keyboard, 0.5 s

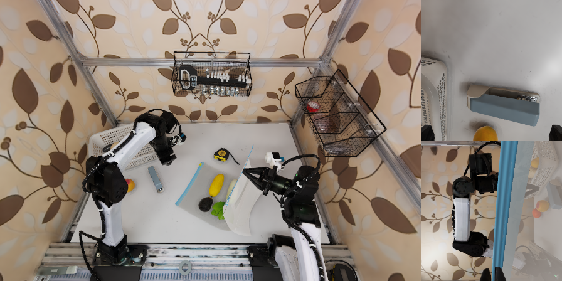R 120 568 322, -89 3 45, 3 100 -1, 3. L -221 721 495, -9 99 11, 56 14 -81, 92. Camera 882, 0 78 63, 100 1 0

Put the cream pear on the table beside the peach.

R> x2 L> a54 r19 w22 e7 j3
